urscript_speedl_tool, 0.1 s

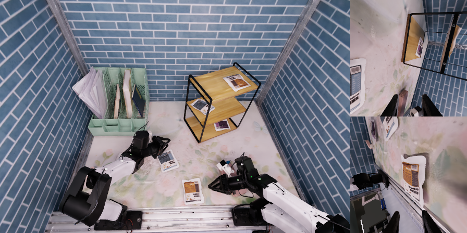R 192 823 262, -83 56 1, 56 83 -1, 31. L -24 766 464, 69 44 58, 32 -90 30, 29. Camera 898, 2 77 64, 100 -2 0

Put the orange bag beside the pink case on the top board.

speedl(in_tool([-0.004, 0.020, 0.017, 0.00, 0.00, 0.00]), a=5) # right
rq_move(168) # right
speedl(in_tool([0.000, 0.000, 0.000, 0.00, 0.00, 0.00]), a=5) # left
rq_move(170) # left
